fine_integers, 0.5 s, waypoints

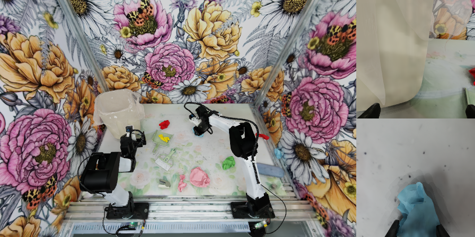R 467 -80 19, 22 20 -96, 64 -77 -1, 37. L 395 319 113, 96 6 -27, 6 -100 2, 94. Camera -128 56 880, 64 0 -77, 0 -100 -1
46671,-7990,1856,-28232,-10152,-4215,3679,39466,31898,11337,-24854,-1021,-18850,9363

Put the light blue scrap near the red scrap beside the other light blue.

47794,-10340,9377,-28195,-10212,-4481,48,39468,31896,11343,-24841,-1013,-18864,9380
